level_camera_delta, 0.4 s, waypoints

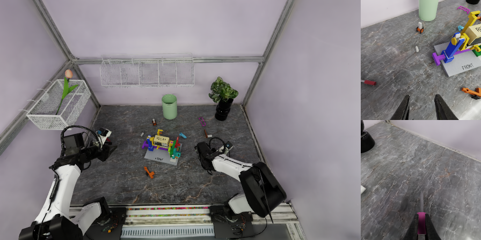R 247 804 402, 63 56 54, 62 5 -78, 11. L -348 695 397, 40 62 68, 86 1 -51, 31. Camera 878, 0 77 63, 100 0 0

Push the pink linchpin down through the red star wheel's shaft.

R395445506472502560489 L500500500500500500501
